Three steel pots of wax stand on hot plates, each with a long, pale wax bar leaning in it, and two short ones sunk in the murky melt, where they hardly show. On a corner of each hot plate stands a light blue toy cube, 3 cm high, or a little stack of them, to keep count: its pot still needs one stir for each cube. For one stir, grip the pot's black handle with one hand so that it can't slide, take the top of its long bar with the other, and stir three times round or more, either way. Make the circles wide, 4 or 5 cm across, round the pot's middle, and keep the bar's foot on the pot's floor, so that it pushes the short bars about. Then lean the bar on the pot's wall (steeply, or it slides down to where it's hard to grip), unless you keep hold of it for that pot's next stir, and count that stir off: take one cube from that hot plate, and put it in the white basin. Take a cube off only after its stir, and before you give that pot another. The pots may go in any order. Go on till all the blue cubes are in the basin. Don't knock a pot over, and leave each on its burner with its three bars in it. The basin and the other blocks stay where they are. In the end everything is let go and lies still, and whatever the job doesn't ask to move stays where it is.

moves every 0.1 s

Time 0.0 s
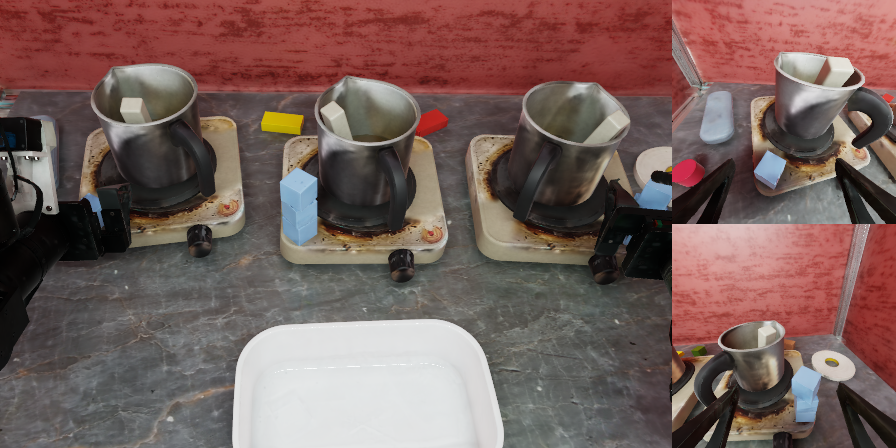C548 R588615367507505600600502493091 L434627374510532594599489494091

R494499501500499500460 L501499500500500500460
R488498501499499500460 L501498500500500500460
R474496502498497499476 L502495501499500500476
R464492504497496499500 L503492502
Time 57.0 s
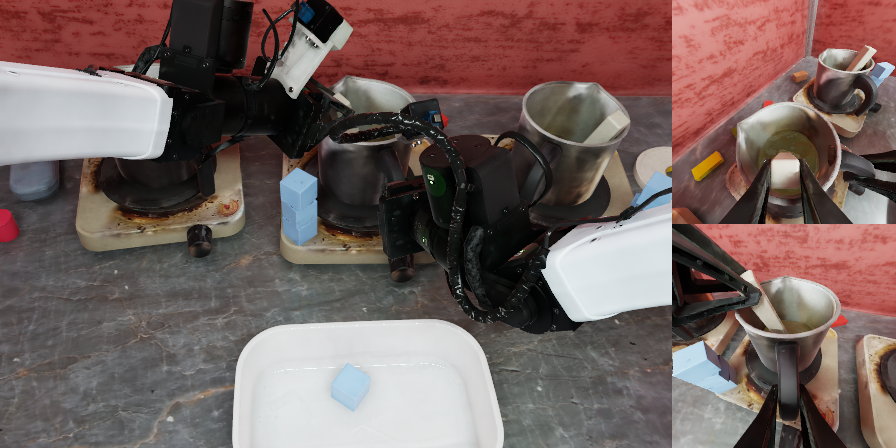C548 R520624375470541586595501532017 L506611392572542555560503420023

L497509492495500500490
L497509492495500500490
L497509492495500500490
L497508492496500500490
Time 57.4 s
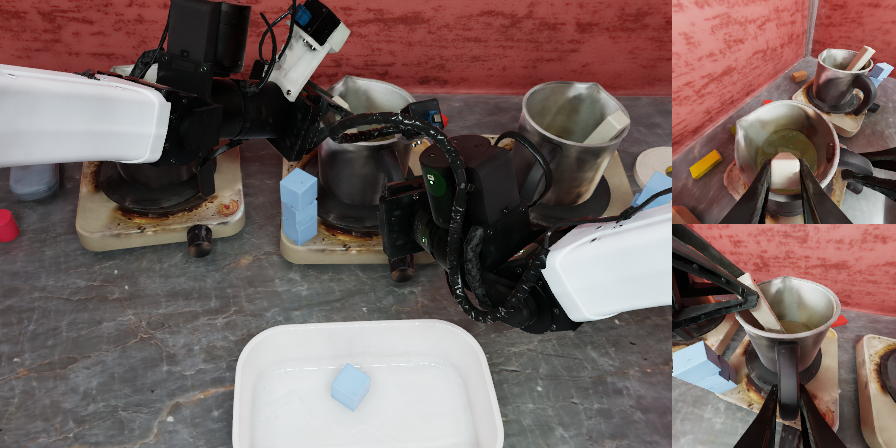C548 R520624375470541586595501532017 L506611391572542555560501420023

L498506494496500501490
L499506496497500501490
L500505497
L500505498
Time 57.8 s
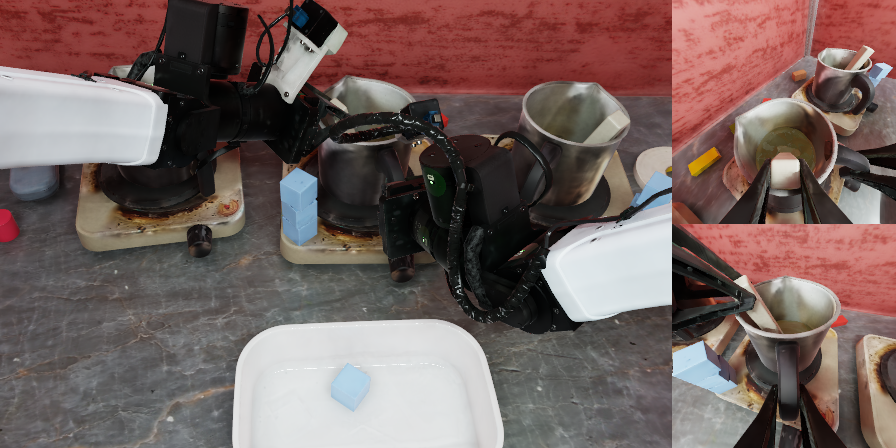C548 R520624375470541586595501532017 L505612391572543555561500420023

L500505498
L499505499
L499504500
hold
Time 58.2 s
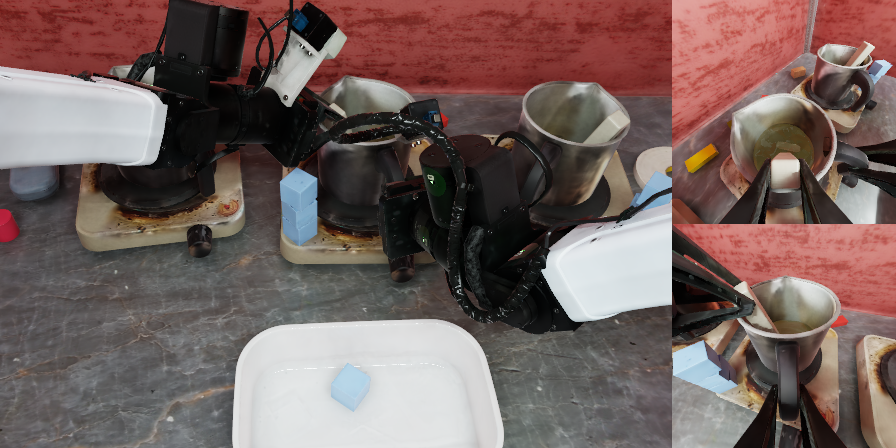C548 R520624375470541586595500533017 L505613390572544554560499420023

hold
hold
L501500501501500500534
L500500501501500500534
L500499502501500500528
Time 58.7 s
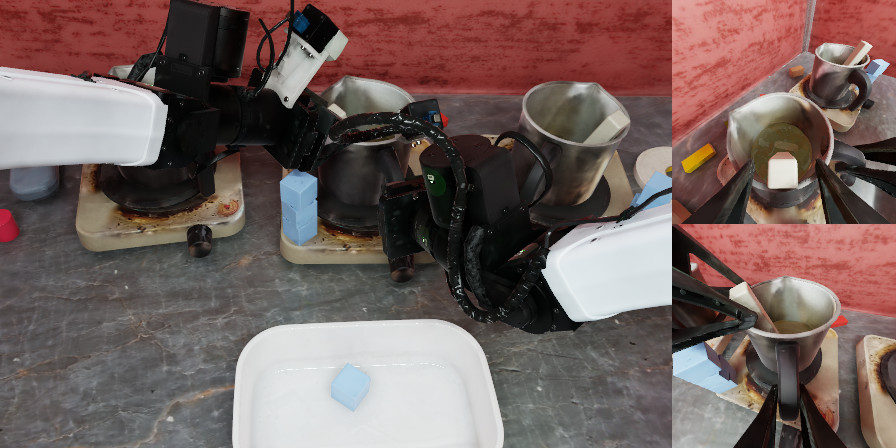C548 R520624375470541586595500533017 L506613389572545553560498420055

L499498504
L500499503
L500499503
L499499504
L498494503
L498489502
L496479499
L494470498500499501500
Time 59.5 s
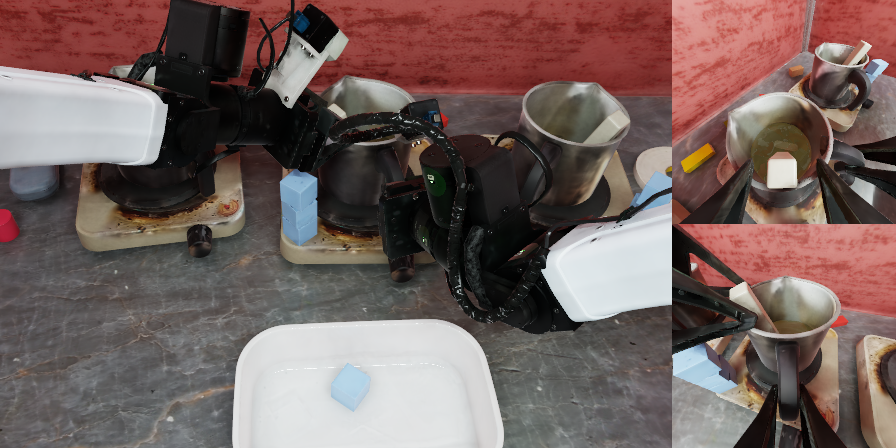C548 R520624375470541586595500533017 L505613389572546552560498420056

L490467492498497503500
L487465488498496505500
L483467482497494507500
L482469479497493509500
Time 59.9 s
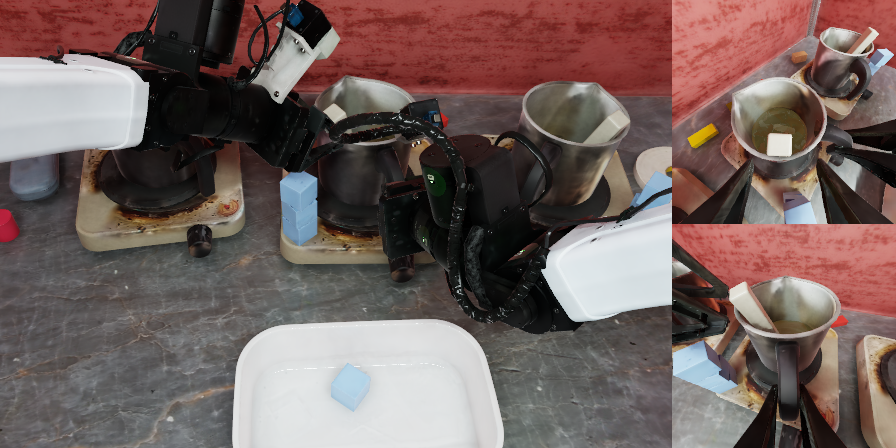C548 R520624375470541586595500533017 L500612384565557551564495424056

L481475477495492511500
L482482475493491513500
L483489474491490513500
L483492476492490513500
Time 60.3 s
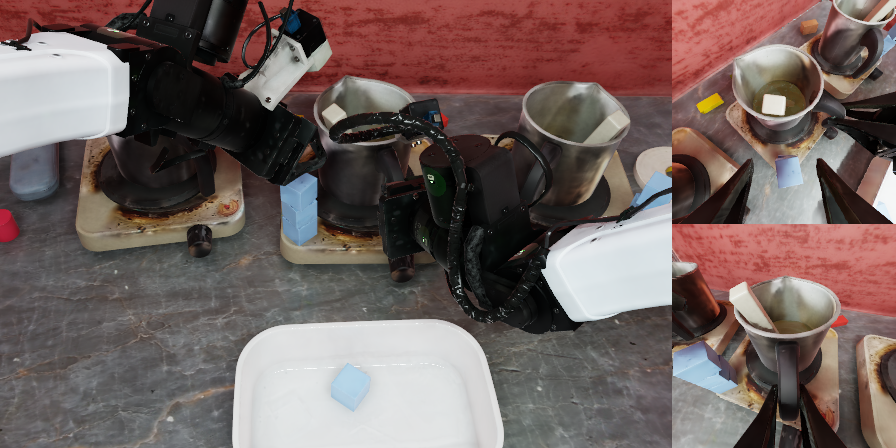C548 R520624375470541586595501533017 L495613376551572548571497429056

L486489483495492509500
L489488489497493506500
L492487493499494504500
L496485495501495502500
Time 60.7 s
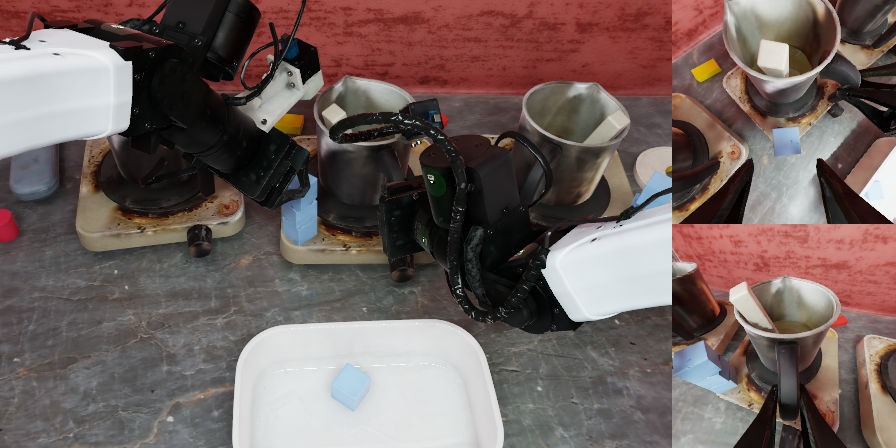C548 R520624375470541586595501533017 L490618370539582542576498434056

L499482497503496500500
L502482501504497499500
L504483504505498498500
L505485505505499497500
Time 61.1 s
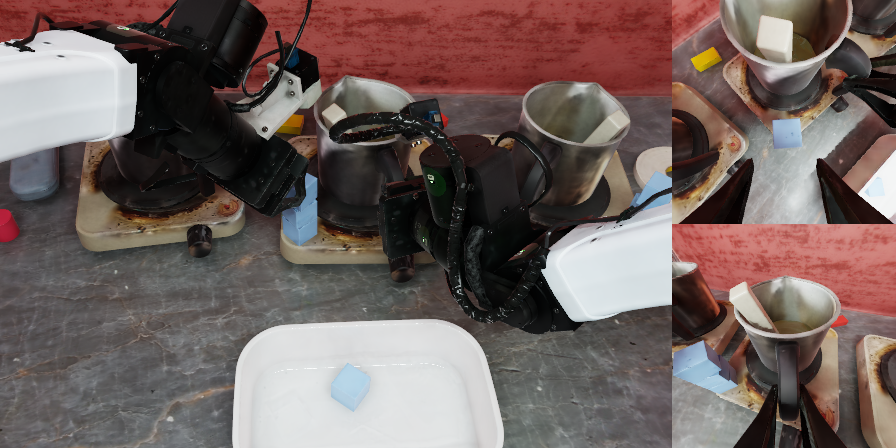C548 R520624375470541586595501533017 L489619369535584542577499437056

L506487505504499497500
L507490505504499497500
L507490505504499497500
L507490505504499497500
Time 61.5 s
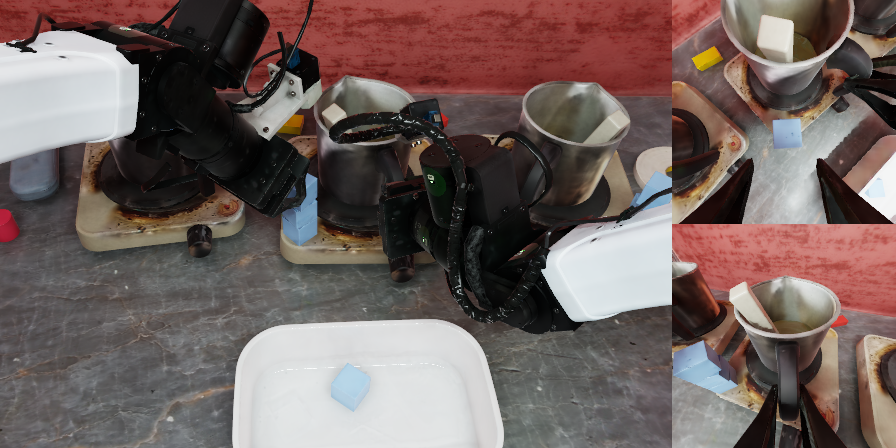C548 R520624375470541586595501533017 L489619369534584542578500437056

L506490506504500497500
L506490506504500497500
L506490506504500497500
L506490506504500497500
L506490505504500497500
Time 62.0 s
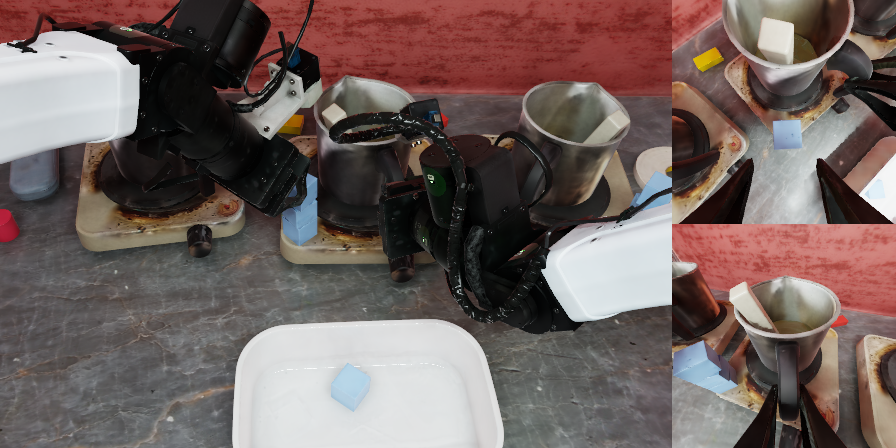C548 R520624375470541586595501533017 L490619369535584543578500437056

L506490505503500497500
L504492504502500498500
L503493503
L502493502
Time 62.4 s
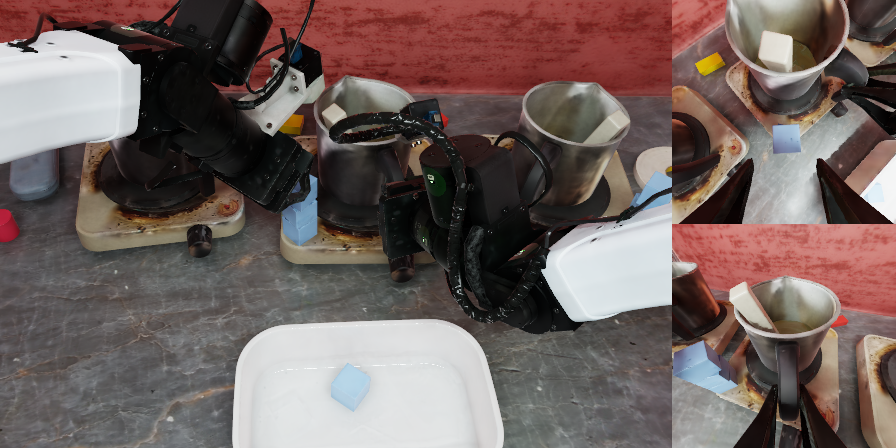C548 R520624375470541586595501533017 L490618370535582544578500438056

L502494502
L501497501
hold
hold
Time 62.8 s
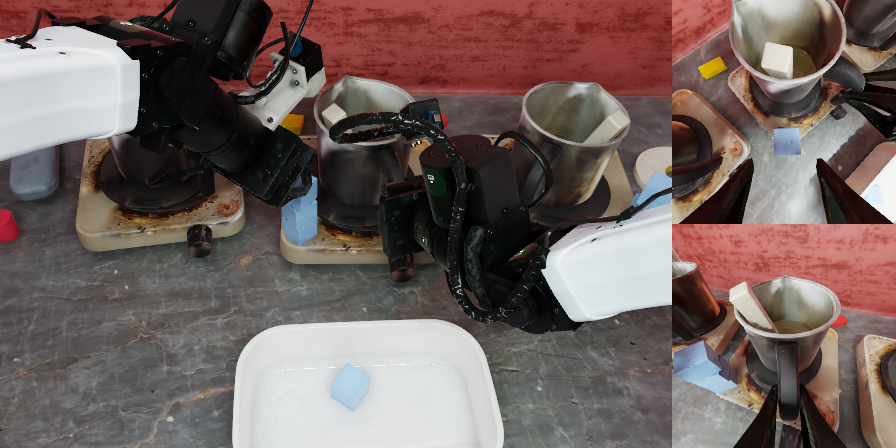C548 R520624375470541586595501533017 L491617371536582545578500438056

hold
L503507502500499500500
L506513504
L506515505
L505520505499498501500
L503522505499497501500
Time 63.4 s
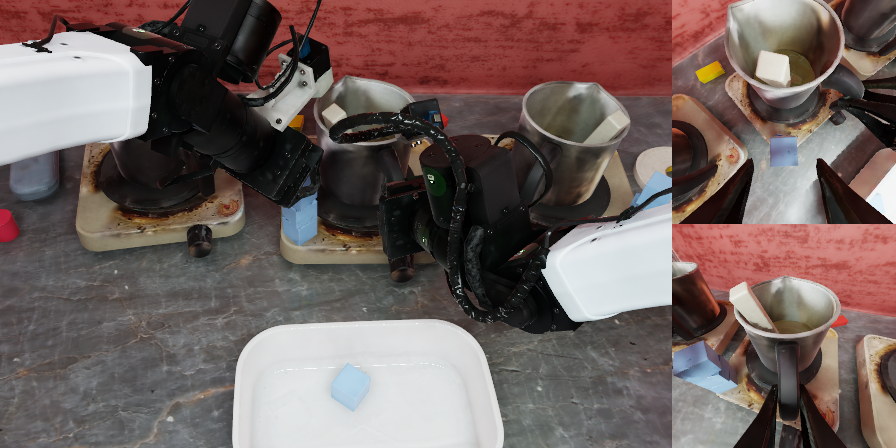C548 R520624375470541586595501533017 L493618372537581546578499438056

L502521504499497501500
L501521503499497502500
L499523501498498502500
L498525500497498503500
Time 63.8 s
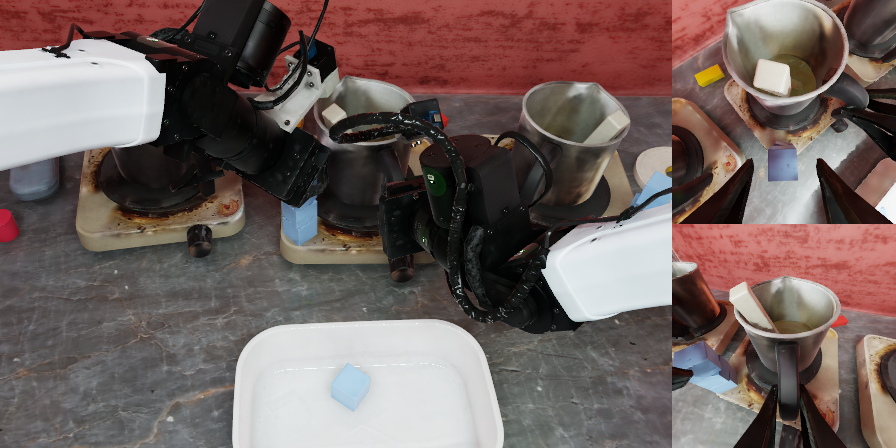C548 R520624375470541586595501533017 L495619374538579548579499439056

L498526500497498503500
L498524500497498503500
L497521499497499503500
L496518497498499503500
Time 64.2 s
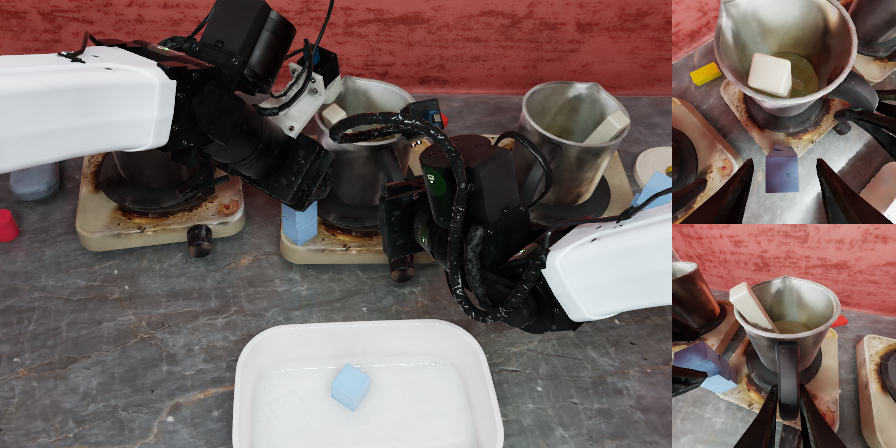C548 R520624375470541586595501533017 L496622375537580548580499439056

L495516497498499503500
L495516497498499503500
L495516496497499503500
L495515496497499503500
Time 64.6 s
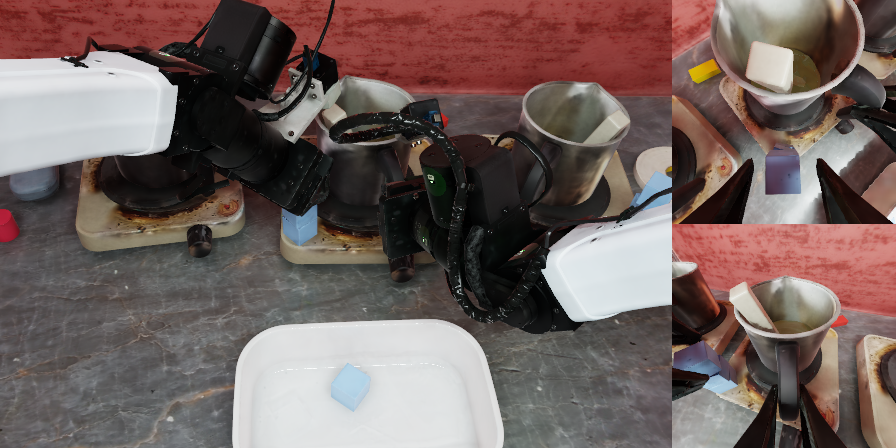C548 R520624375470541586595501533017 L495624374536580547580499440056

L497511498
L498505499
hold
hold
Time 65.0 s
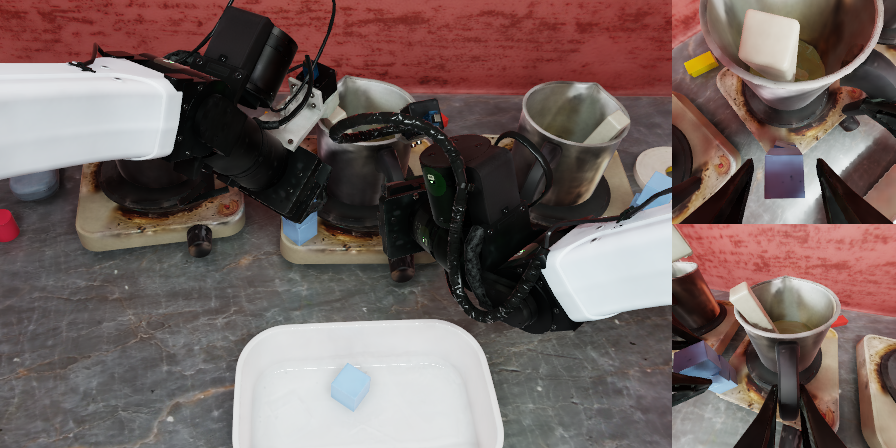C548 R520624375470541586595501533017 L495626374535582546580500440056

hold
L500499499500500500460
L500499500500500500460
L500500499500500500476
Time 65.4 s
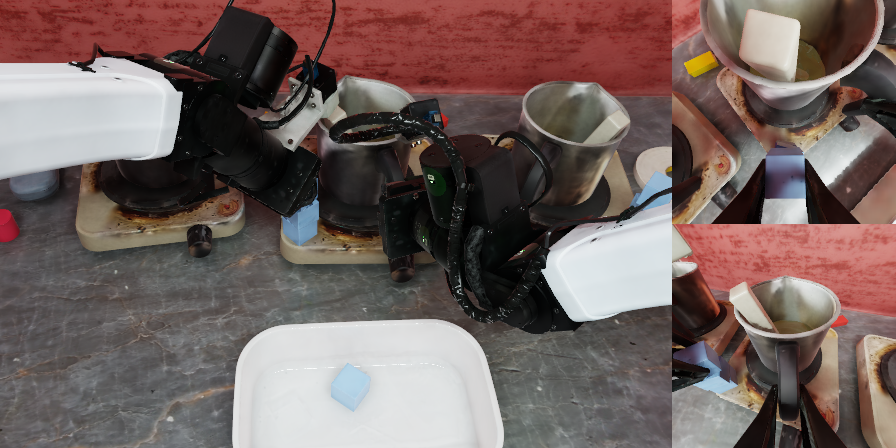C548 R520624375470541586595501533017 L495626374535582546580500440029

L500500499500500500486
L500499499500500500486
L500500499500500500486
L500494500
L500488500
L500480498500501500490
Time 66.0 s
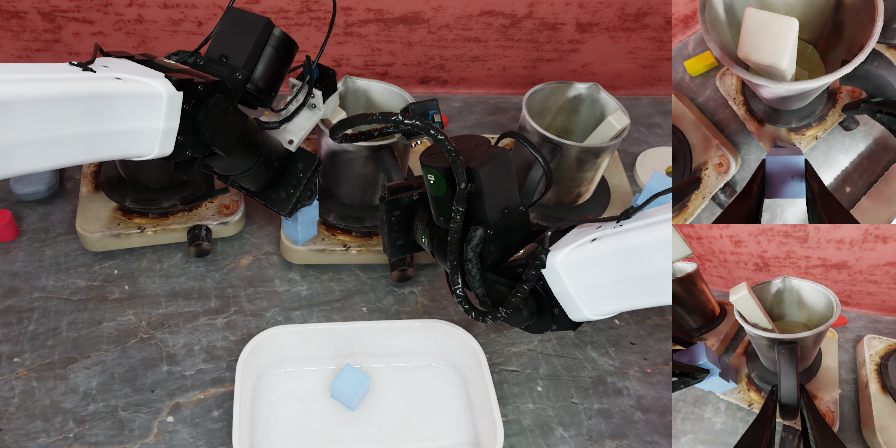C548 R520624375470541586595501533017 L495626374534582546580500440029

L500472497501502499490
L503469487502506498490
L505468477504510497490
L508471464505515495490
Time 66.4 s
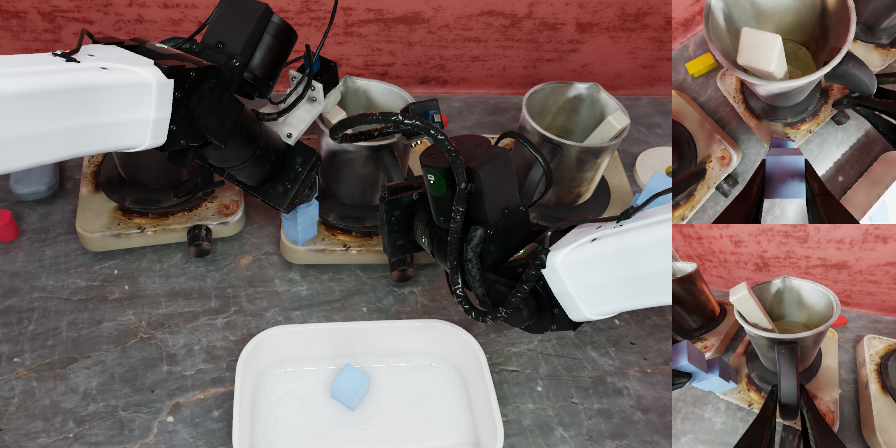C548 R520624375470541586595501533017 L495621370536582544578500438029

L509480454505519494490
L508489462503517495490
L511492465504520493490
L514492466506522492490
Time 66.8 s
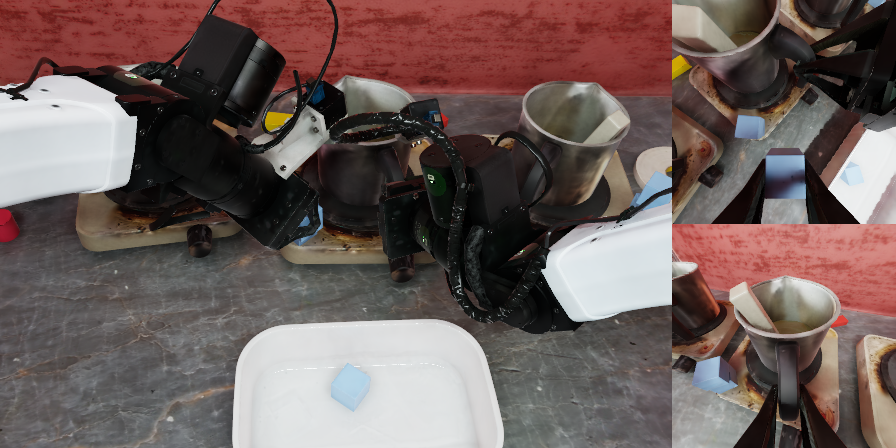C548 R520624375470541586595501533017 L496621357545581538567497426029

L512492471506519492490
L515489469506521491490
L517489469507524490490
L518493461507527490490
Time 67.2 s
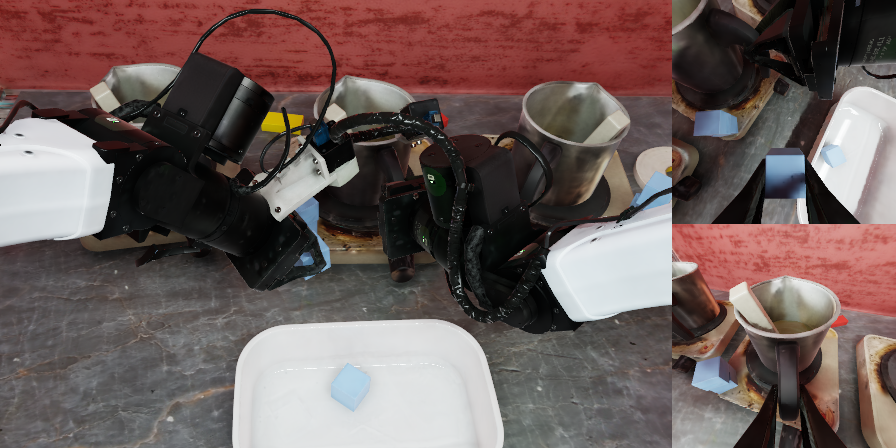C548 R520624375470541586595501533017 L499623346555578530552496415029

L519495457506530491490
L521495457506530491490
L521495458506531491490
L521498457505530492490
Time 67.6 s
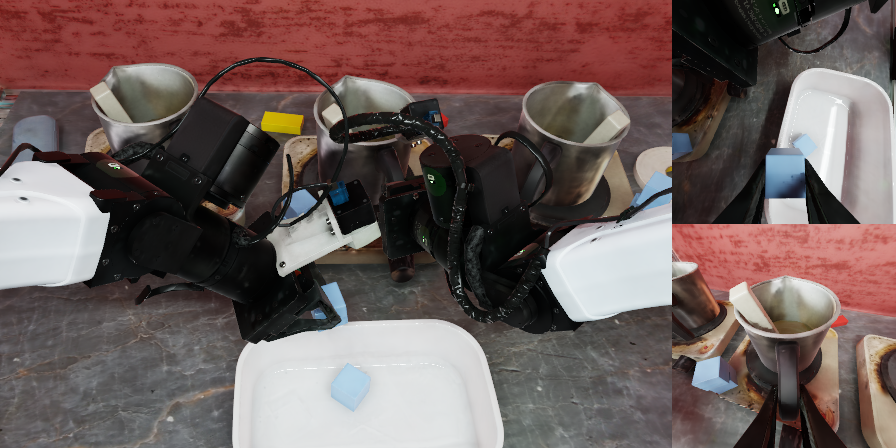C548 R520624375470541586595501533017 L504626333564576514527495404029

L522499456505530492490
L518496468504523493490
L518499468504521493490
L519502468504521494490
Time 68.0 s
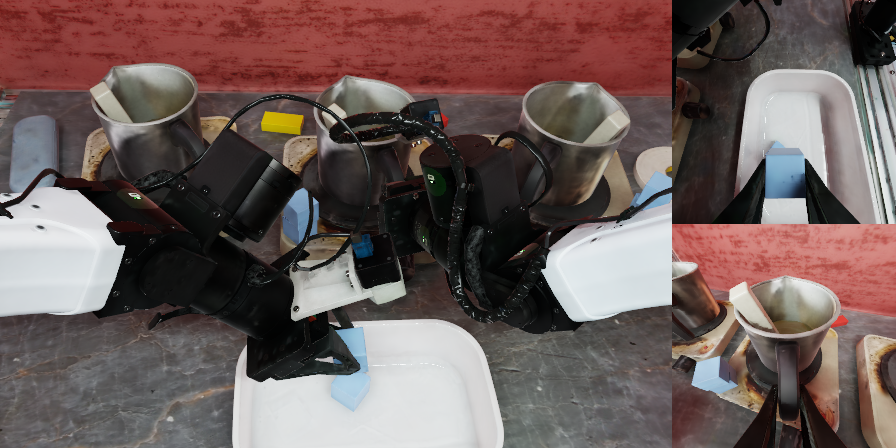C548 R520624375470541586595501533017 L509628323568574502506497400029

L517505468503519495490
L518511470502518495490
L518516473501516495490
L515521480501513496490
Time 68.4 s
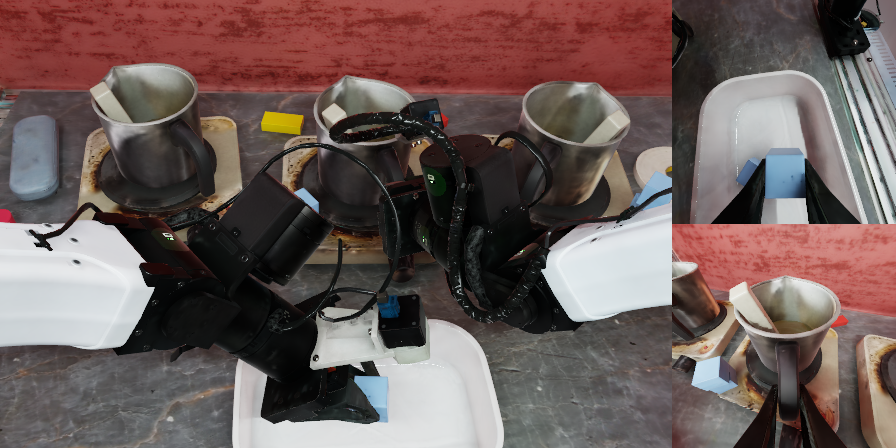C548 R520624375470541586595501533017 L514634313567573491489498401029

L511522488501510495490
L508519496501506495490
L507516499502505494490
L507512500502504494490
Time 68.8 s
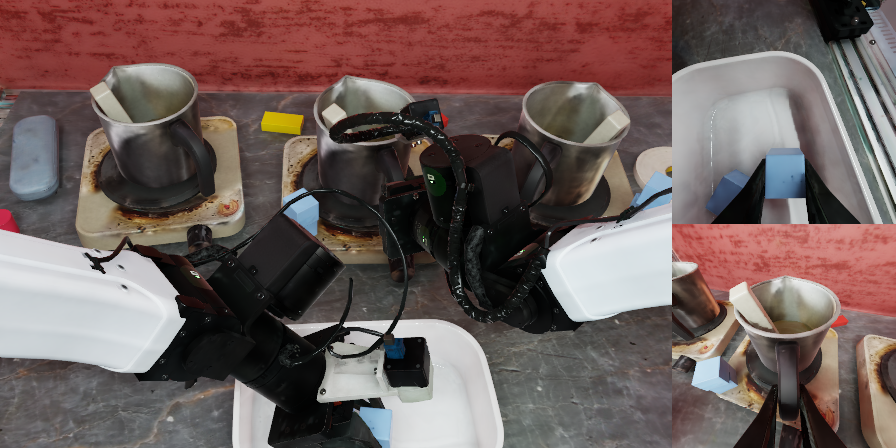C548 R520624375470541586595501533017 L515643311567574489485498401029

L507505500501503494490
L506503500501503495490
L506502500501503495490
L504505499500503496490
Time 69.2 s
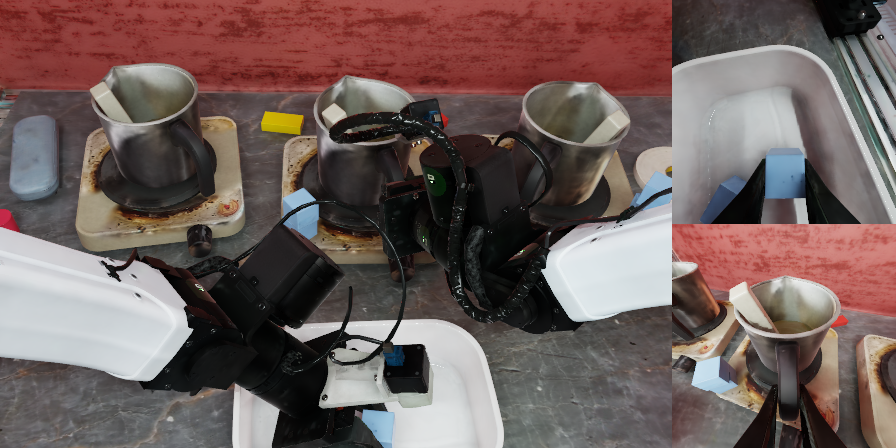C548 R520624375470541586595501533017 L516645312568573490485500401029

L503507498499503496490
L503507498499503497490
L503505498500503496490
L503502498500503496490
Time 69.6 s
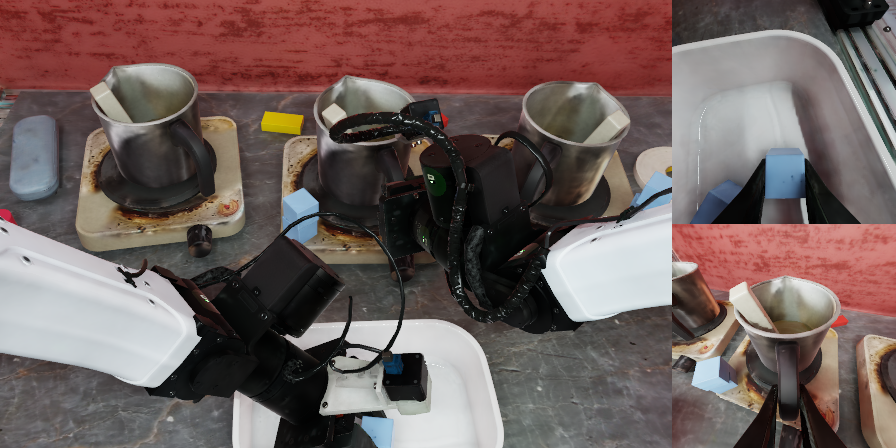C548 R520624375470541586595501533017 L516648312568573489485500401029

L503500498500503496490
L503498498500503497490
L503498497499503497490
L502498497499503497490
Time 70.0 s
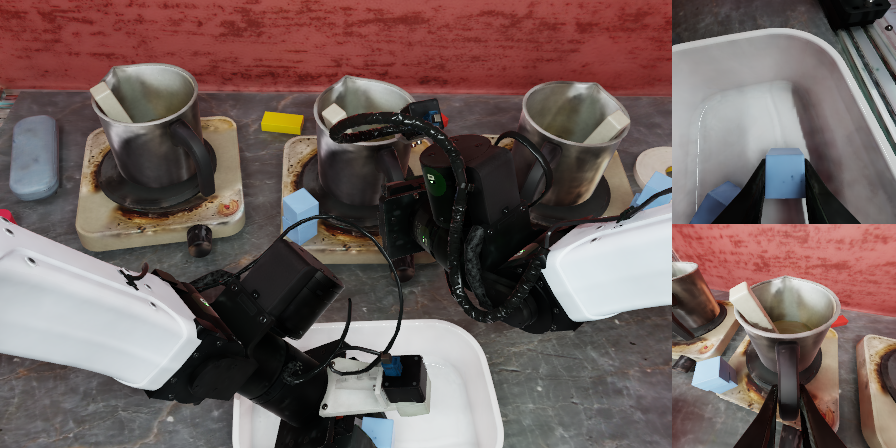C548 R520624375470541586595501533017 L516649312569572490485500401029

L502498498499503497490
L502498497499503498490
L501499497
hold
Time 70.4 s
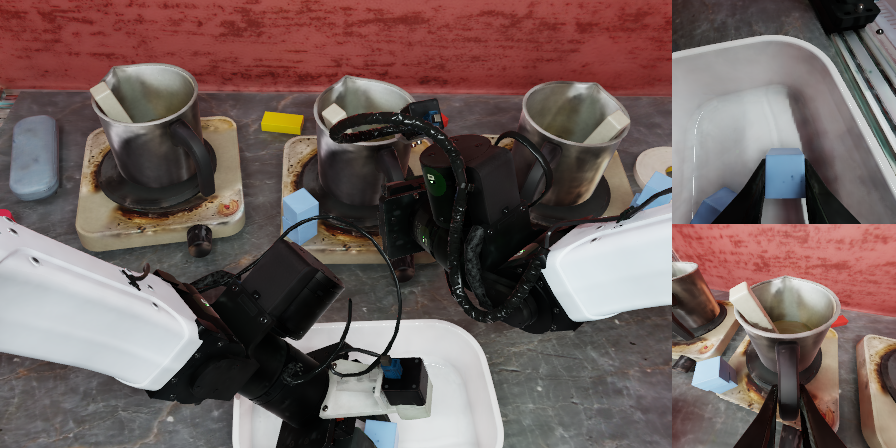C548 R520624375470541586595501533017 L517648311570571487482500402029

hold
hold
hold
hold
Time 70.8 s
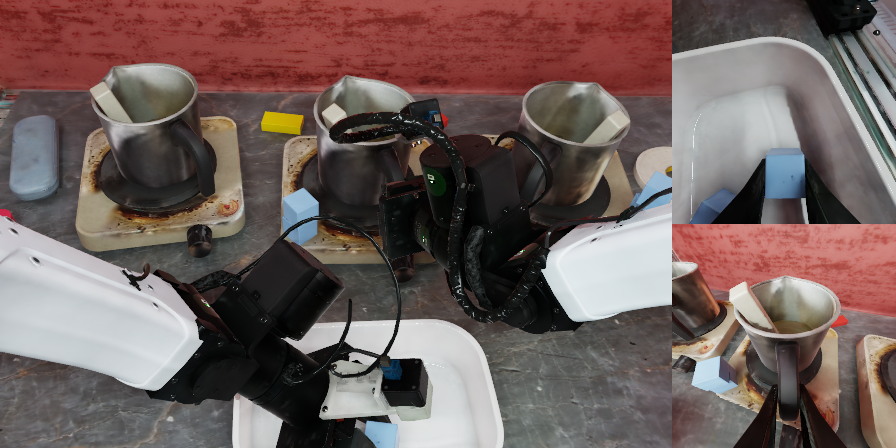C548 R520624375470541586595501533017 L517648310570570486481500402029

L500500501500499500514
L500500501500499500513
L500500501500499500510
hold
